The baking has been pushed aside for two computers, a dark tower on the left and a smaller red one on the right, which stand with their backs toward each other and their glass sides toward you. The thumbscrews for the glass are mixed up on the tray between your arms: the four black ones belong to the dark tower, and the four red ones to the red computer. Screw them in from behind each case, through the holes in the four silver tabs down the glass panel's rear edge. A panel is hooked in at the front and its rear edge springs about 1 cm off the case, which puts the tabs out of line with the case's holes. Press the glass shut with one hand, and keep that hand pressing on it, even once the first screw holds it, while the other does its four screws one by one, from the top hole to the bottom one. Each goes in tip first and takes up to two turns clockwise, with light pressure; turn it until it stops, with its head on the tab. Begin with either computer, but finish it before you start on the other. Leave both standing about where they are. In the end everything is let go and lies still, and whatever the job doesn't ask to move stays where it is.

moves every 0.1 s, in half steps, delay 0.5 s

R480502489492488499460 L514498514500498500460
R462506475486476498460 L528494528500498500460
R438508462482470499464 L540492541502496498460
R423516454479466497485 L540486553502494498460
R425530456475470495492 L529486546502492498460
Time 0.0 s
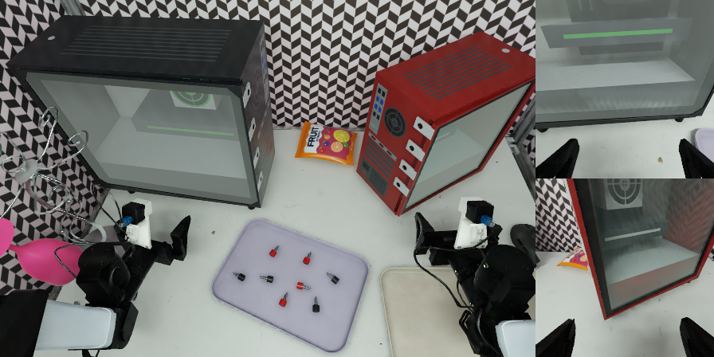C550 R578649349498516599600500502093 L436649354527513595596502473093

R423536454473470494500 L527486545502490498475
R423536452475472493500 L530488542502490498493
R422534450477474493500 L534492542501492496500
R424534448477474493500 L536490539501492496500
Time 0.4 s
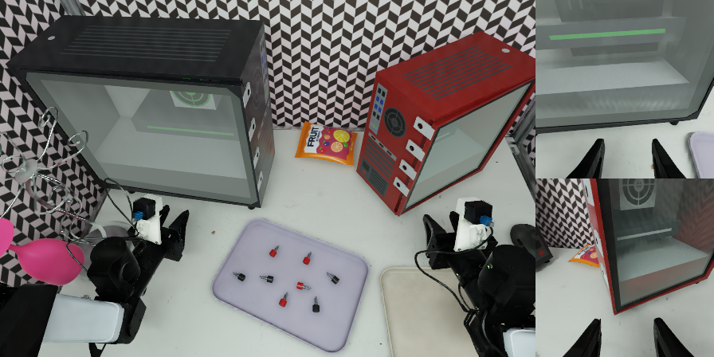C550 R573647346490519598599500510043 L442649357528514595596502471034

R426534450477476491500 L536488537501492496500
R433530453479478491500 L537486535502492498500
R433530455480480489500 L539486531502492498500
R434524459482480488500 L538488527500492498500
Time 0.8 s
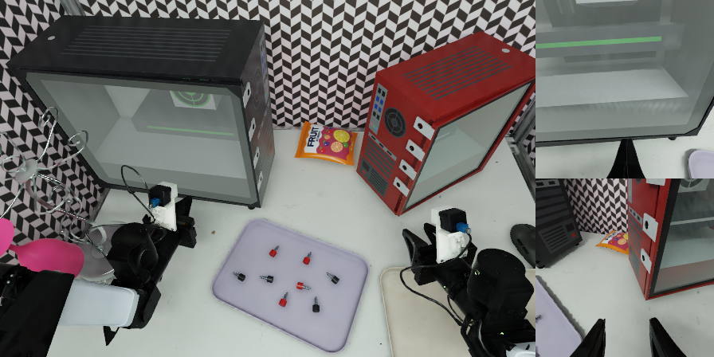C550 R560649339475528593597500526039 L448648363526513596596502473000

R434518465484482488500 L536490525499492496500
R440514476486482490500 L527492522499492496500
R447514485488482490500 L519494520500492498500
R454518490491484491500 L514496514500492498500
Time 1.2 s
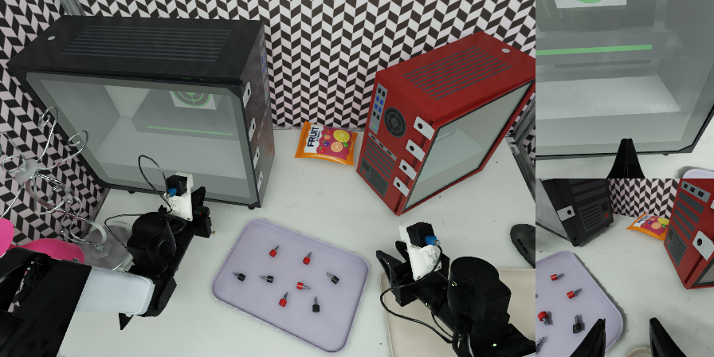C550 R547654331461538584591501542039 L455646368525512596597502475000

R467512495493488493500 L510496513500494498500
R474510502495486493500 L508496511
R479506509497486494500 L504496512
R479508511497484494500 L503496510
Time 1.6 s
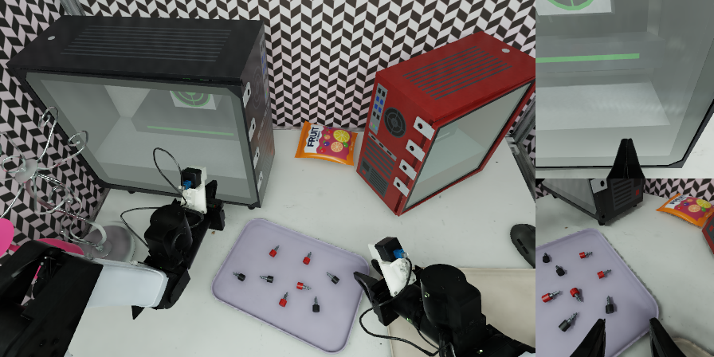C550 R535658324452548574584501554039 L461645370523511597597501477000

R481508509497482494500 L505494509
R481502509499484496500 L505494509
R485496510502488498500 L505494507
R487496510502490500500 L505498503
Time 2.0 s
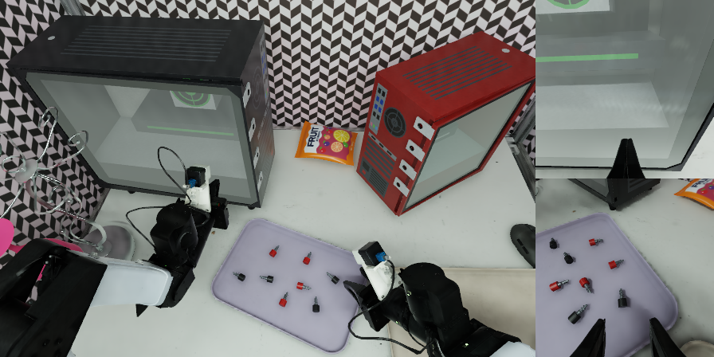C550 R531663322450555567581501559039 L462645371521512597598501479000

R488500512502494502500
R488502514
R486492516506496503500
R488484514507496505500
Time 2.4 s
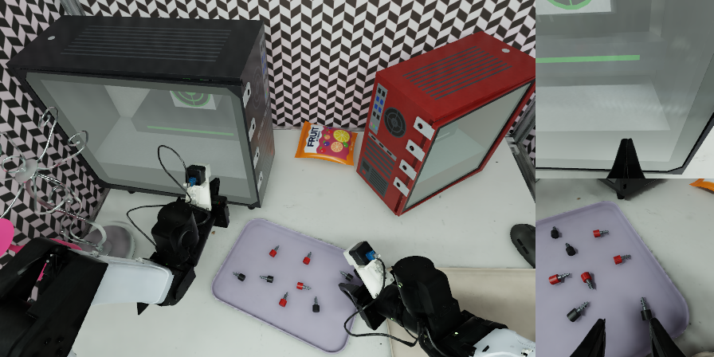C550 R529666323448559562576500565039 L462644372520512597598501480000

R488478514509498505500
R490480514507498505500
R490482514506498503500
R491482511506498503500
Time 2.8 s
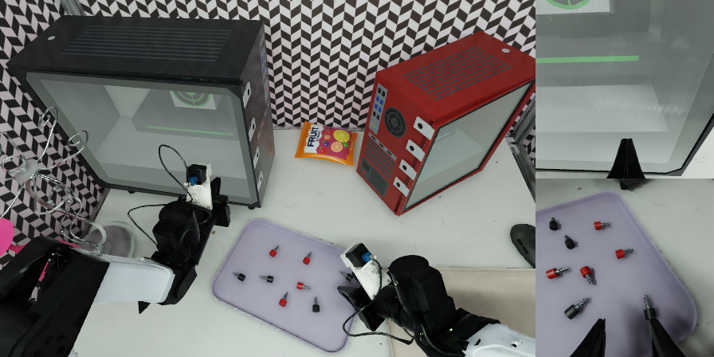C550 R529670322448562559575500566039 L462644372520512597598501480000

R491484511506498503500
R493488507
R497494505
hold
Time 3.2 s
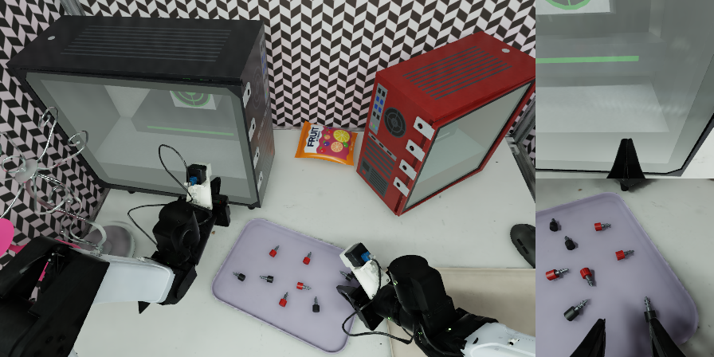C550 R528669323447561559575500566039 L462644372520512597598501480000

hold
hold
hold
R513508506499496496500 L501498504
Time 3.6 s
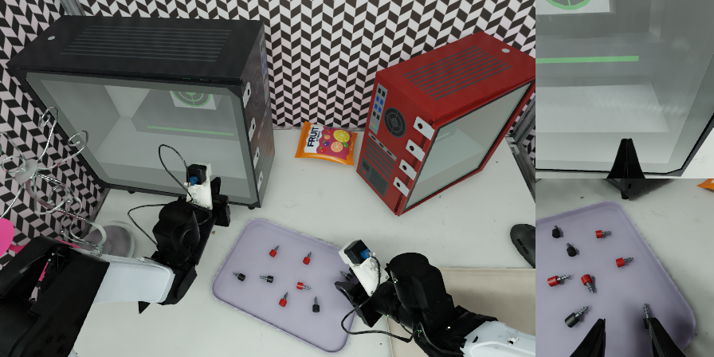C550 R527667324446558561575500567039 L462644372520512597598501480000

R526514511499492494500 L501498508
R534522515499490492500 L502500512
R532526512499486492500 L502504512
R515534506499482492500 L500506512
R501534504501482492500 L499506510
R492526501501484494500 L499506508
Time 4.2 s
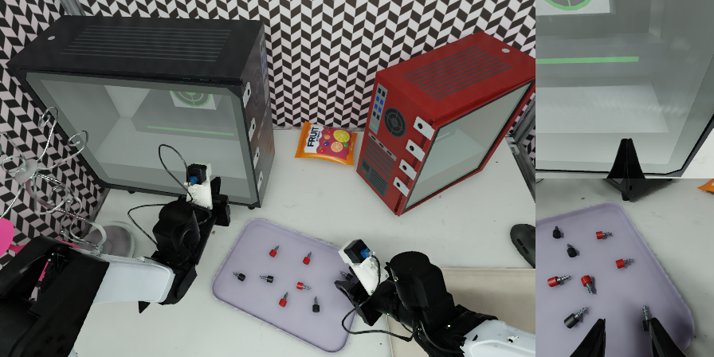C550 R528668325446558560574499567039 L462644372520511597598500480000

R490518503503488495500 L499506506
R491512505504490497500 L497508506
R493514505504492497500 L497508506
R492516503502492498500 L497508506
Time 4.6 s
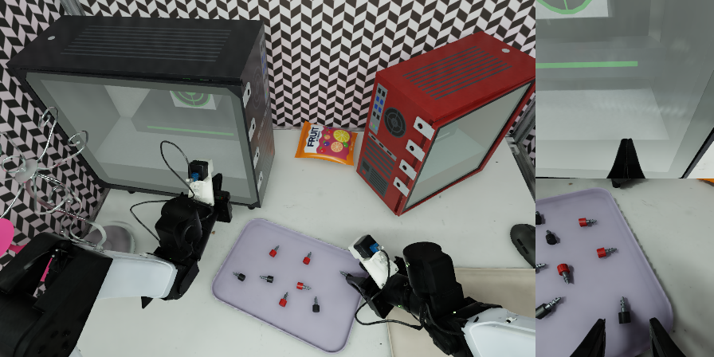C550 R534672328446561558571497570039 L463643374520510597598500480000

R494516501502494498500 L497506505
R494514501500496498495 L496506503
R494512501500496500495 L496506503
R496508499 L498504502
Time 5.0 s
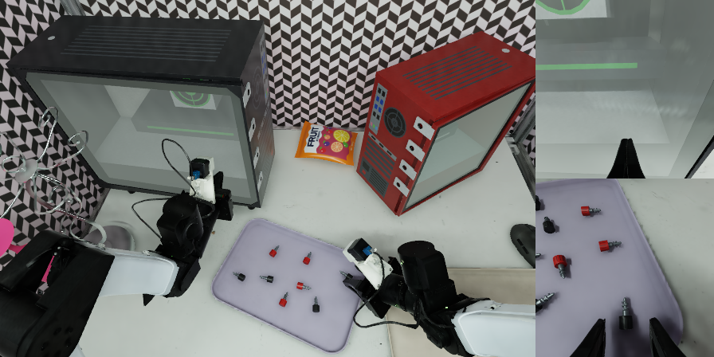C550 R532676329445563555567494574039 L464643375520510597598500480000

R497504496 L498504502
R499504494 L498506502
R499504494 L498506500
R499504494 L498504500
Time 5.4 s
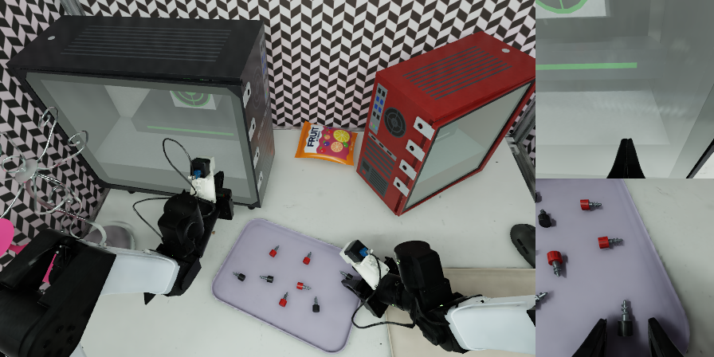C550 R532678330444563554565493576036 L464644376520511597598500480000

R499506494 L498504500
R499504494
R501506494
R501504496
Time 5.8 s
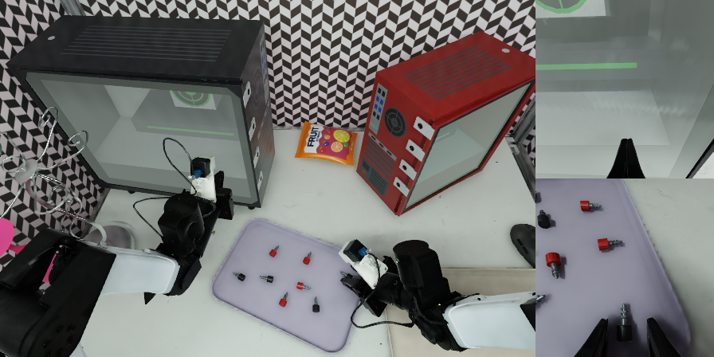C550 R531679330444562554564493576034 L464644376520511597598500480000

R501504496
R501504496
R501504496
R501504496
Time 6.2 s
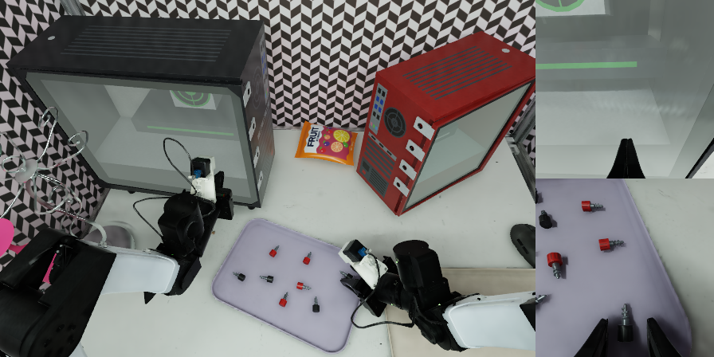C550 R531679330443562554564493576034 L464644376521511597598500479000

R503508494 L498500502
R503512492 L501500504
R503512494 L501500508
R503510494 L501498510
R505510493 L501498510
R505510491 L501498510
R503510492 L501498506
R503510492 L501498504
R503510492
R505510493
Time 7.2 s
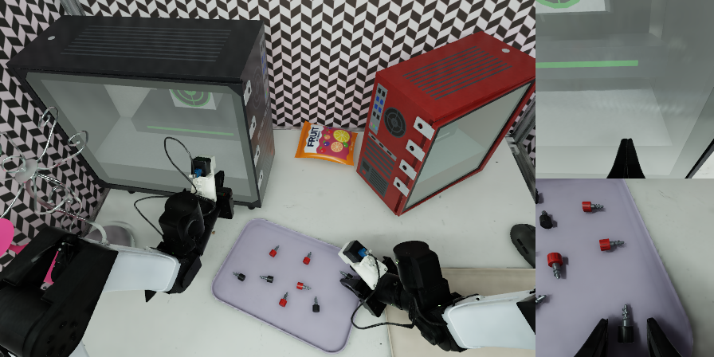C550 R531679330443562554564493577034 L464645377520512597598500479000

R505510493
R503510494
R503510492
R503508494
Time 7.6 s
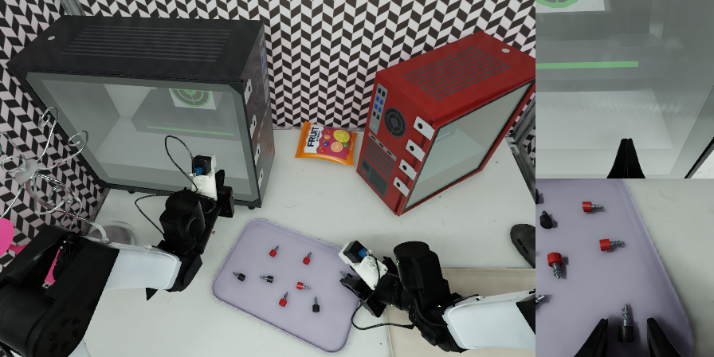C550 R531679330443561554564492576034 L464645378520512597598500479000

R503508494
R503508494
R503508494
R503508494
R503508494
R501504496486502490500
R502498498479502483500
R504494499477504481500 L500500502
R504496497472502476500
R506496497470502472500
R504496499467502468500
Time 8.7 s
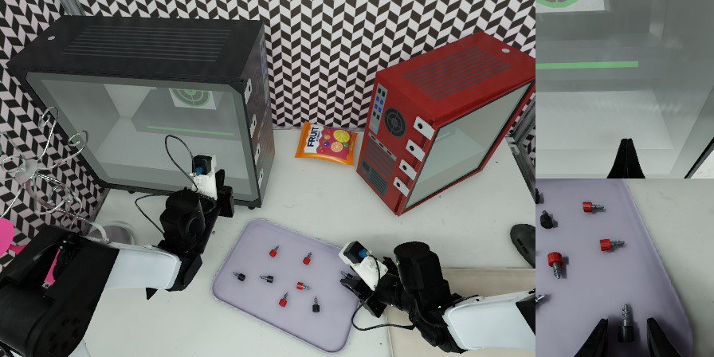C550 R531679330443561554564492577034 L464645378520512597598500479000

R506498499467504466500
R505498503481502476500
R505500503492502485500
R505500503499502492500
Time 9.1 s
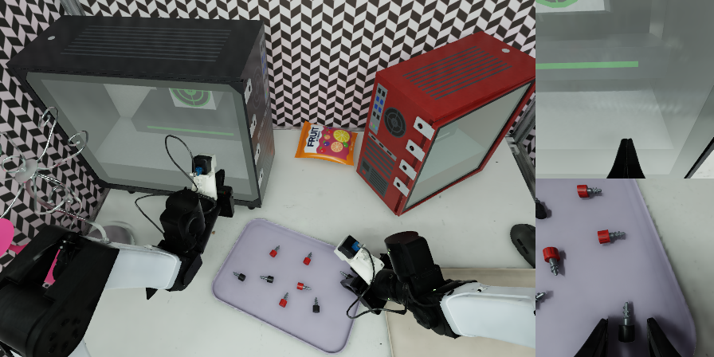C550 R531680329449574545564497577034 L464645378520512597598500479000

R501498506
R501498506
R501498506
R501498506
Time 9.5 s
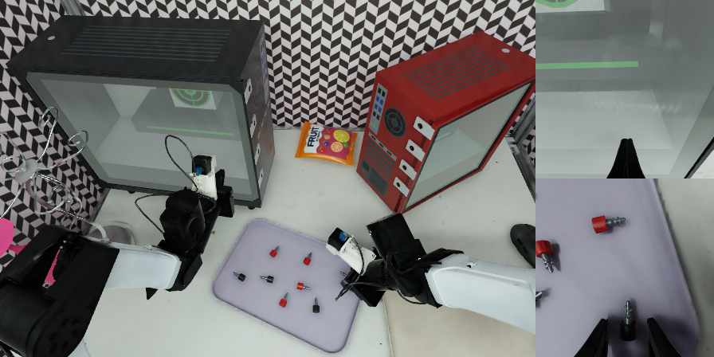C550 R531680329460586532564502577034 L464645378520512597598500479000

R501498506
R501498506
R501498506
R501498506
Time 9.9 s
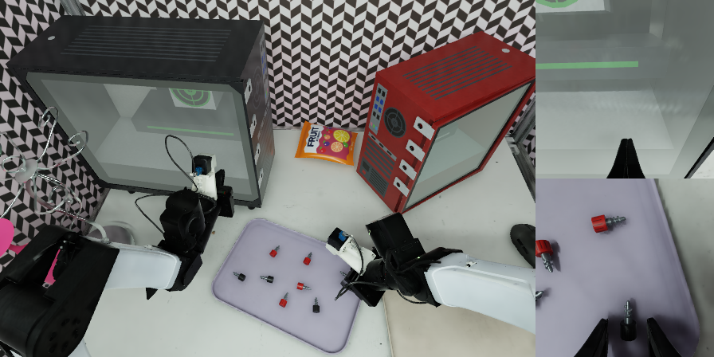C550 R531680329460586532564501577034 L464645378520512597598500479000

R501498506
R501498506
R501498506
R501498506
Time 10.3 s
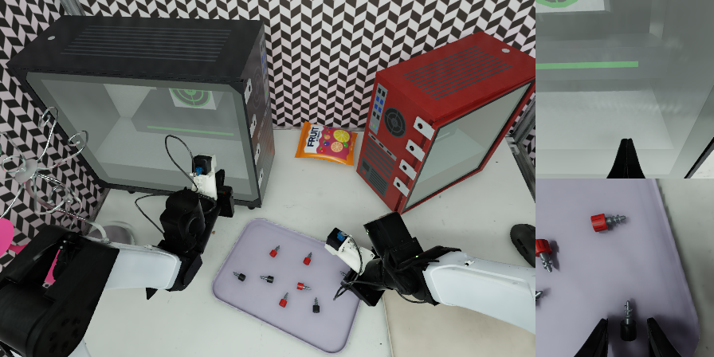C550 R531680329462587531564501577034 L464645378520512597598500479000

R499498506502500500474
R501498504502500500474
R498498500500500502488
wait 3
R498500498500498502504
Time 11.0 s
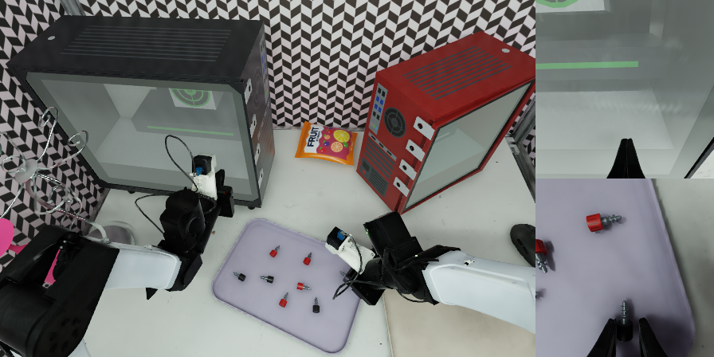C550 R532680329463587532565499576017 L464645378520512597598500479000

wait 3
R492492501 L501498504
R486486504 L501500506
R473482510 L501500506
R460478516 L501498506
R462478517 L501498506
R461482524505502503500 L501498506
R465484527506502503500 L501498506
R462484530507502505500 L501500506
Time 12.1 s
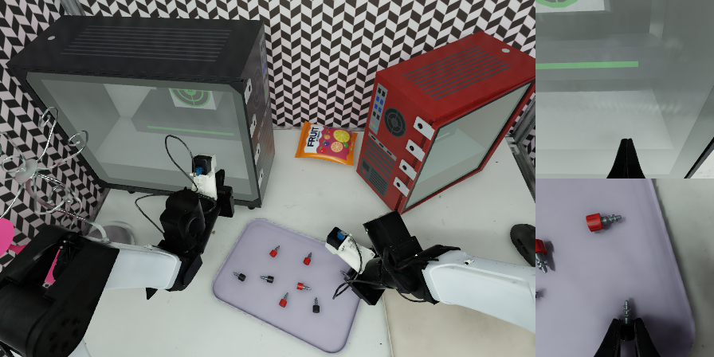C550 R532680329463588531565500576013 L464645378520512597598500479000

R467490527507502505500 L501500506
R473494522506502503500 L501498506
R476494519506500503500 L501498506
R482496517506500503500 L501498506
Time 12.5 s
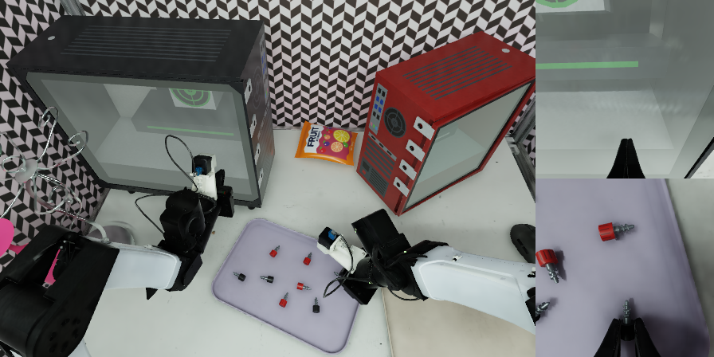C550 R528680329464589529564501577013 L464645378520512597598500479000

R486500514 L501500506
R488500512504500501518 L501498506
R489498510504500501518 L501500506
R491498509504500499512 L501500506
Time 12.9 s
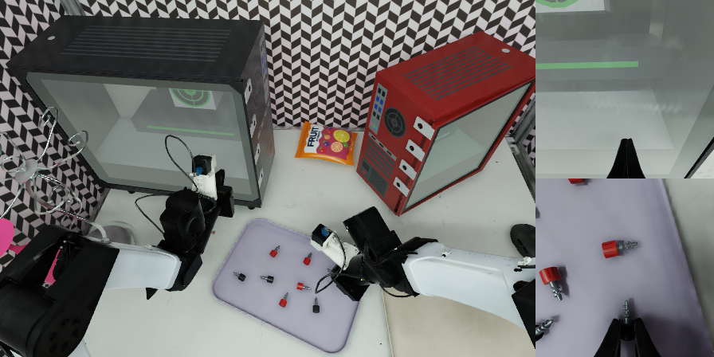C550 R525680331463588529564501577013 L464645378520512597598500479000

R496500513 L501498506
R496500513 L501500506
R498498512 L501498506
R497498508514502512500 L501500506
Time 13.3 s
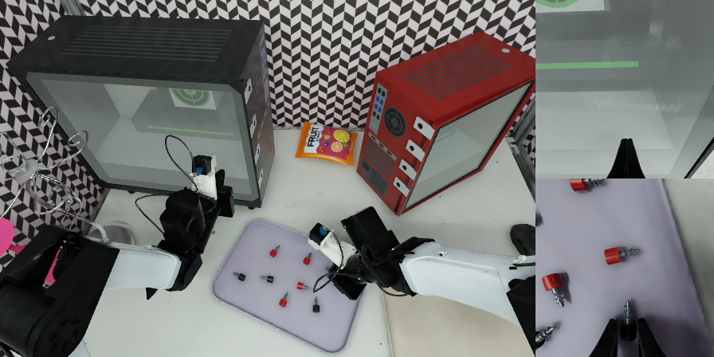C550 R523680331462587530564501577024 L464645378520512597598500479000

R497496506524502525500 L501500506
R499494504531502536500 L501500506
R498492500532500540500 L501498506
R496494501532498540500 L501498506
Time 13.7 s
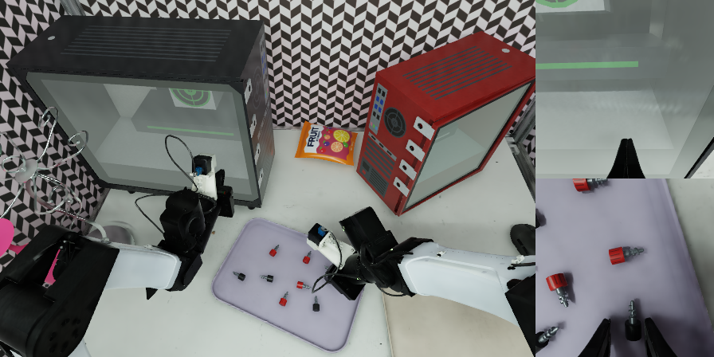C550 R523680332462587530564501577030 L464645378520512597598500479000

R494494501532498538500 L501500506
R494496501523498531500 L501498504
R494498501517496522500 L500498502
R496498501508496513500
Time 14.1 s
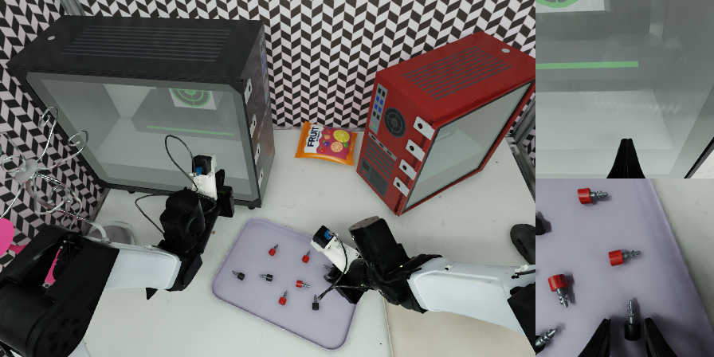C550 R522680332453578541565499576030 L464645378520512597598500479000

R499502496503498506500
R501502494
R503502492
R503502492
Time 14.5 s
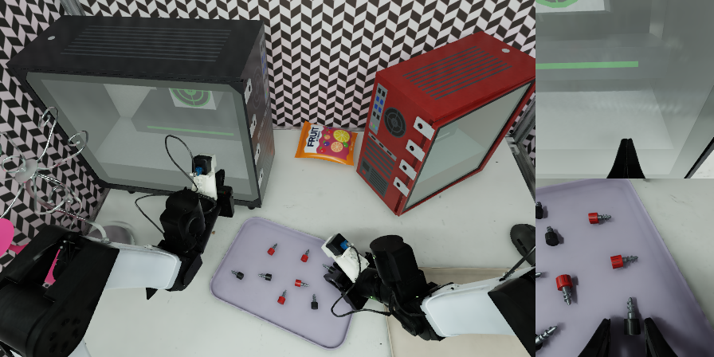C550 R522680333440561552565499576030 L464645378520512597598500479000

R503502492
R503502492
R503502494
R503502494
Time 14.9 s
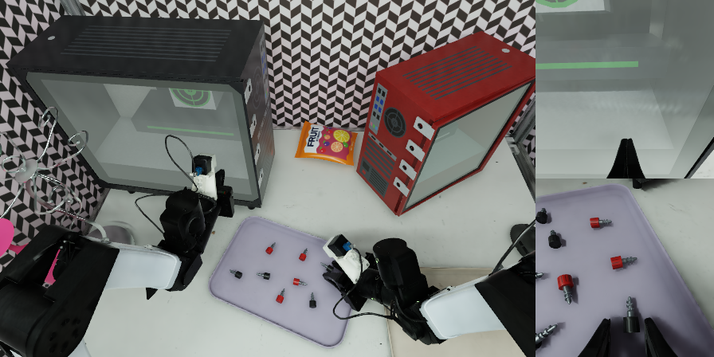C550 R522679333438558553565499576030 L464645378520512597598500479000

R503504495
R503504495
R503504495
R503504495
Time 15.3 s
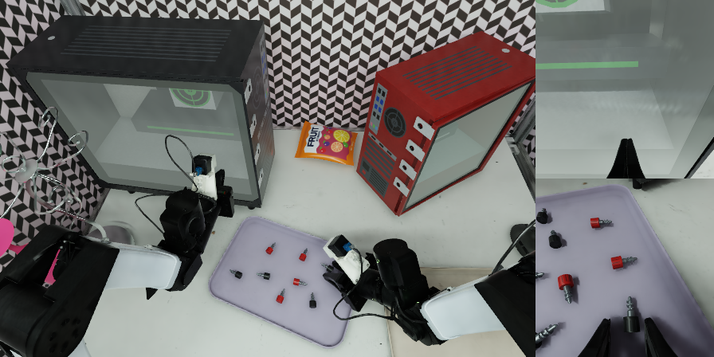C550 R522679333438557553565499576030 L464645378520512597598500479000

R501504496
R501504496
R502502498
hold
R501502504
R499502508
R499500510
R499500508
R499500510
R499500510
R499502510
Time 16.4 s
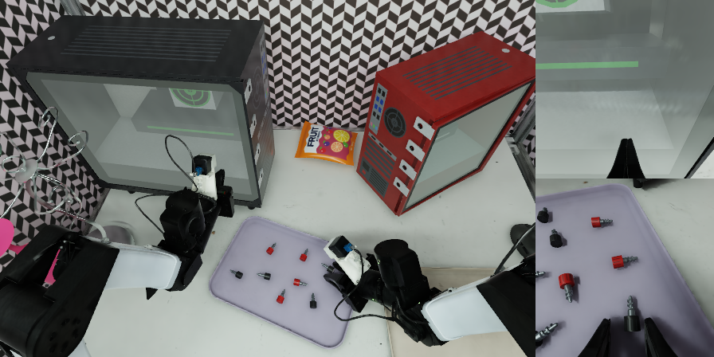C550 R522679333438558553565499576030 L464645378520512597598500479000

R499502510
R499502510
R499500510
R499500510
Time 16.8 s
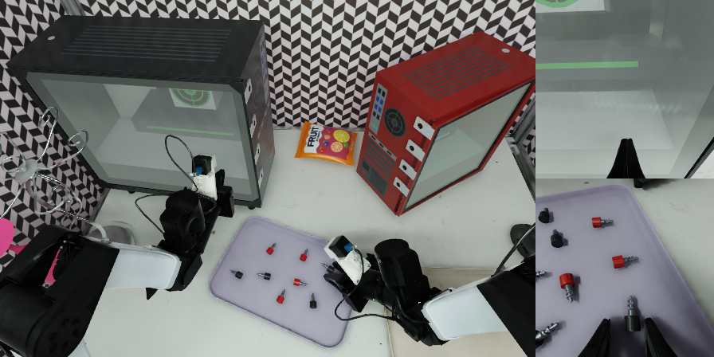C550 R522679333437558553564500577030 L464645378520512597598500479000

R499502510
R499500510
R499500510
R499502510
R499496506 L501498504
R501492504 L501498506
R499492506 L501498506
R497492510 L501498506
R498496512 L501498506
R498498512 L501500506
R496498515 L501498504
R498500512 L500500502
R498500512
R498500512
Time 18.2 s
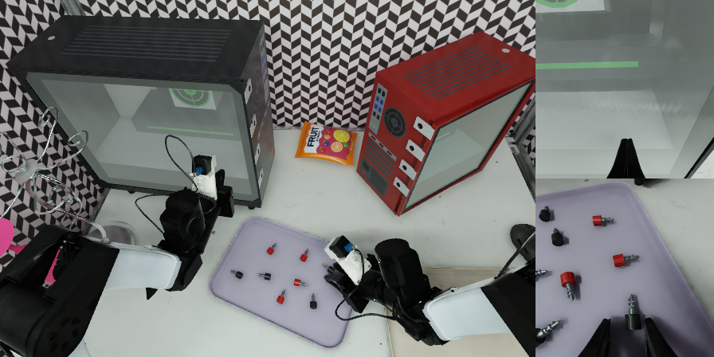C550 R522679332438559552564501577030 L464645378520512597598500479000

R498500512
R498500512
R498500512
R497500510
R497500506
R499500504
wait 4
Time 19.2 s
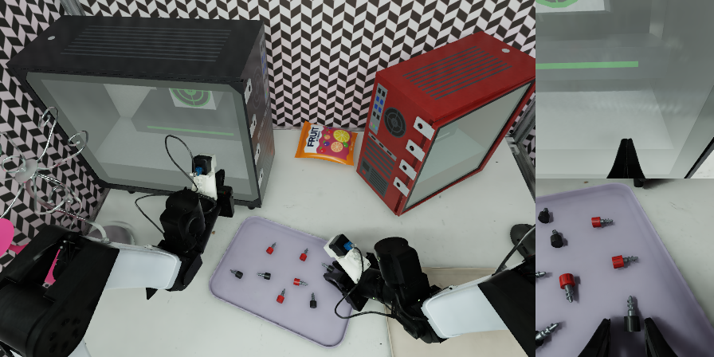C550 R522679333437558552564501577030 L464645378520512597598500479000

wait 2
R500490502 L501498504
R500482500 L501500506
R500482500 L501498506
R498480502500496498500 L501500506
R497478506499494496500 L501498506
R495482509501494496500 L501500506
R495484511 L501498506
R495488511506498501500 L501498506
R495492511506498501500 L501500506
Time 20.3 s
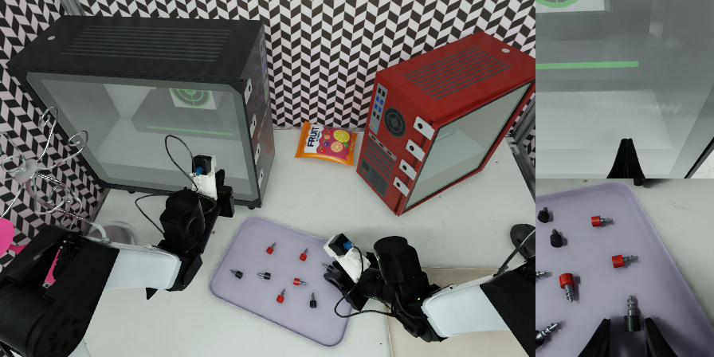C550 R522679333438559551564501577030 L464645378520512597598500479000

R497496510508498501500 L501500504
R497498510508498501500 L500498502
R497498506506498501500
R497498505
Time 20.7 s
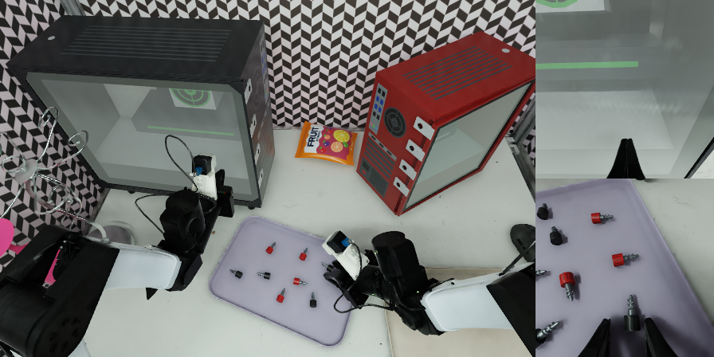C550 R522679333438562548563502578030 L464645378520512597598500479000

R498498502
hold
hold
hold
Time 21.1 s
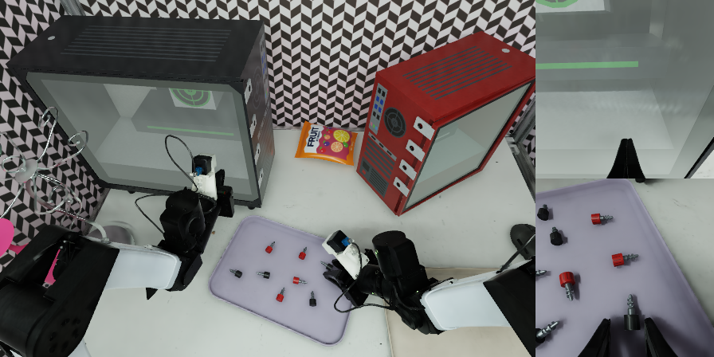C550 R522679334437561549563502578030 L464645378520512597598500479000

R500500498 L501500504
R503502495 L501498506
R505502491 L501498506
R508502487 L501498506
R510502482 L501498506
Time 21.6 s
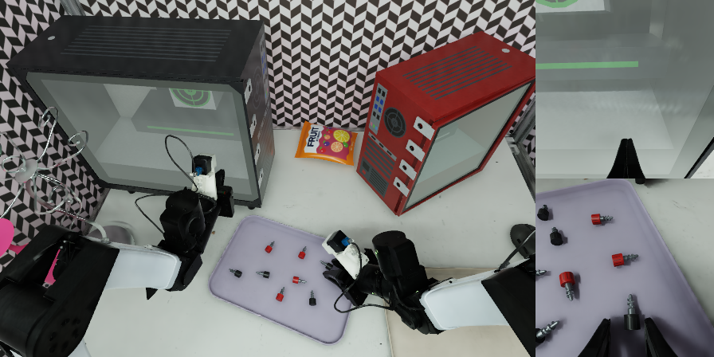C550 R522679334437560549562501578030 L464645378520512597598500479000

R513500480 L501498506
R513502478 L501498506
R513502478 L501498506
R511500480 L501498506
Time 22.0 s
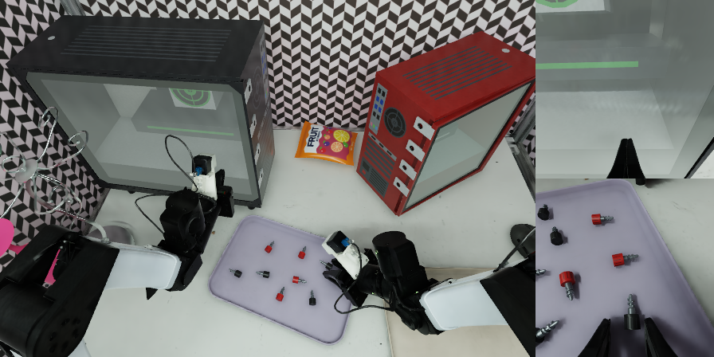C550 R522679334437560550562500578030 L464645378520512597598500479000

R510498484 L501498506
R508492485 L501498506
R508486487 L501498506
R506482487 L501498506
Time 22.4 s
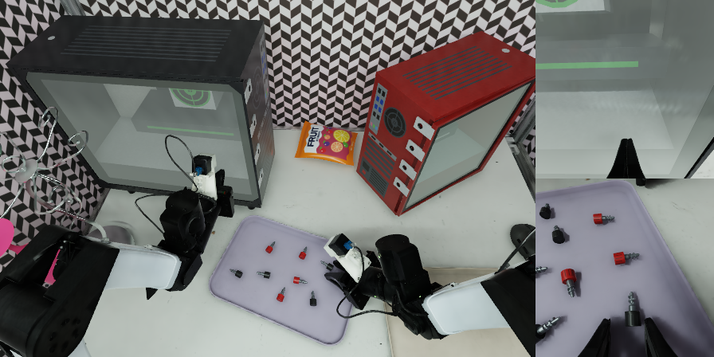C550 R523679333437559550562499579030 L464645378520512597598500479000

R505476491 L501498504
R501470496
R500466498 L500498502
R498466502506500503500
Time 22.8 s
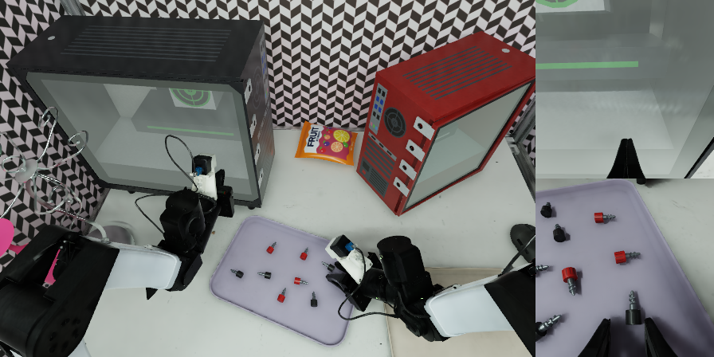C550 R523679332437560550562499578030 L464645378520512597598500479000

R497466506509500505500
R495468511511500505500
R493466511511500505500
R493466511511500507500
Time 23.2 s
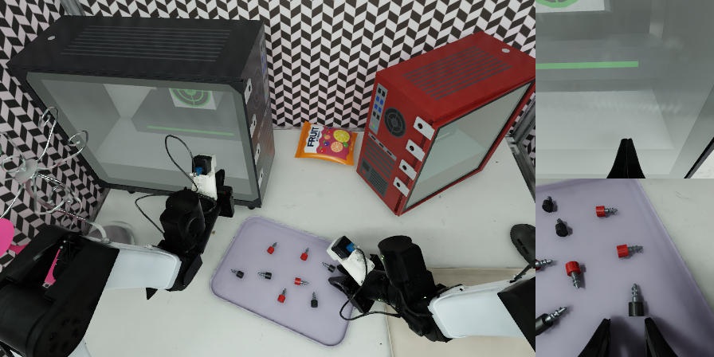C550 R524679330439563548562501578030 L464645378520512597598500479000

R493466511511500507500
R494468513511500507500
R494472513511500505500
R493480511509500505500
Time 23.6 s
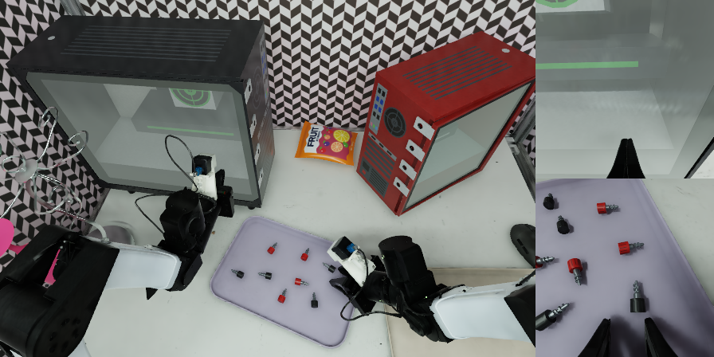C550 R525679330439564547562502578030 L464645378520512597598500479000

R495488507506500503500
R495490507
R497494505
R498496502
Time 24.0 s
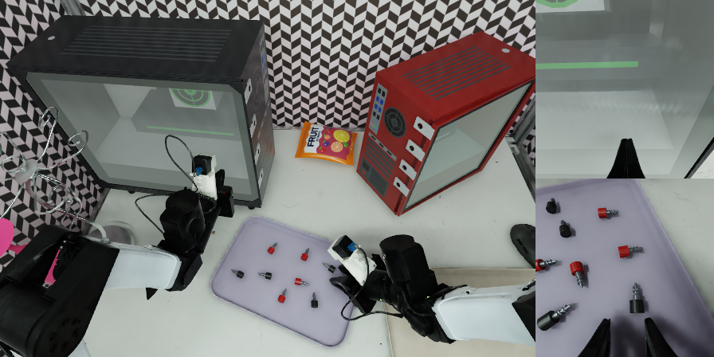C550 R525677330439563548562501578030 L464645378520512597598500479000

hold
hold
hold
hold
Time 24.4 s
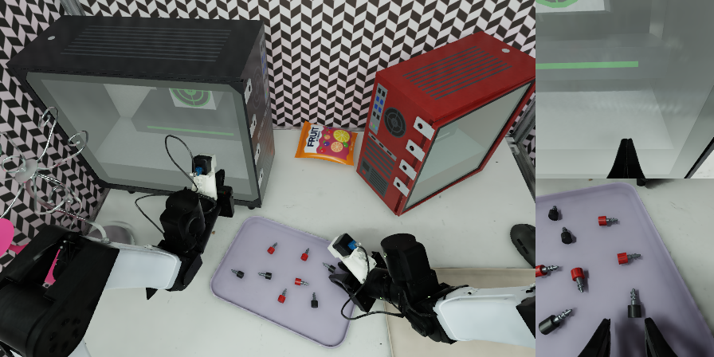C550 R524676331438561550562500578030 L464645378520512597598500479000

R495500511 L501498504
R493498519 L501500504
R489498524 L501500506
R489506522 L501498506
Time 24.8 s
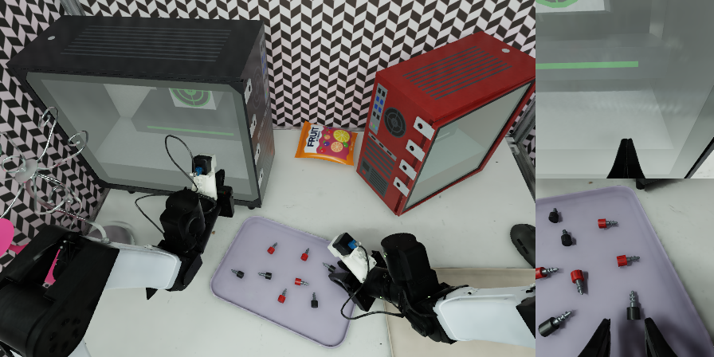C550 R524675331438560550562499578030 L464645378520512597598500479000

R490520516 L501498506
R495524507494500499500 L501498506
R495522509 L501500506
R495518511 L501500506
R495518511 L501500504
R495518509 L500498502
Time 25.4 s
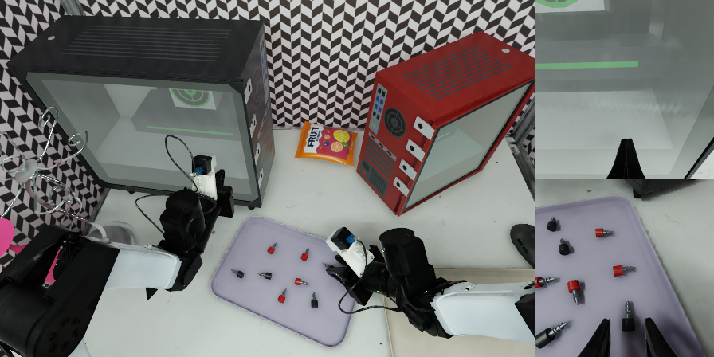C550 R523674334438559551563499578030 L464645378520512597598500479000

R495512507
R495510507
R497510505
R496510503
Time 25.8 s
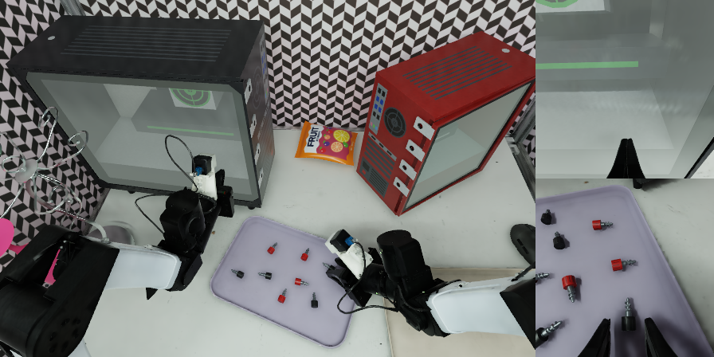C550 R523677334438560550563500578030 L464645378520512597598500479000

R496512503
R496512503
R498508502
R497502505
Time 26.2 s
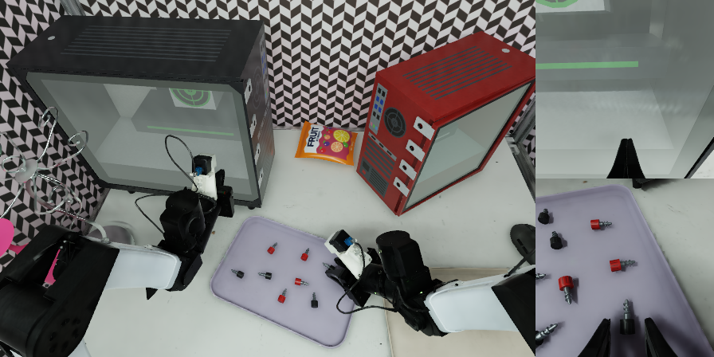C550 R523678334438560551563499578030 L464645378520512597598500479000

R497498505
hold
hold
hold
